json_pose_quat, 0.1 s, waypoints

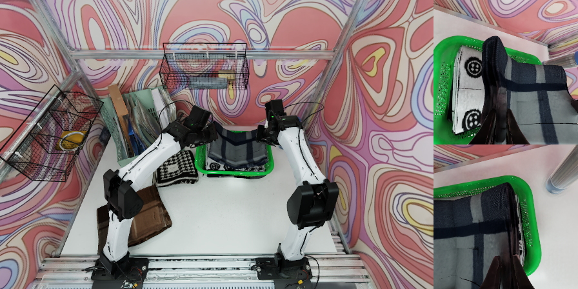R 444 -260 233, 50 3 -86, -16 -98 -13, 9. L 458 -43 243, 58 -41 -70, -2 -87 49, 9. Camera -116 -60 888, 63 0 -78, 0 -100 -1
{"right": {"position": [0.444, -0.260, 0.233], "rotation": [0.041, -0.961, 0.095, -0.258], "gripper": 0.009}, "left": {"position": [0.458, -0.043, 0.243], "rotation": [0.243, 0.921, 0.067, 0.298], "gripper": 0.009}}

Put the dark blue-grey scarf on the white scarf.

{"right": {"position": [0.471, -0.263, 0.206], "rotation": [-0.001, -0.945, 0.135, -0.297], "gripper": 0.000}, "left": {"position": [0.494, -0.037, 0.202], "rotation": [0.223, 0.921, 0.052, 0.316], "gripper": 0.000}}
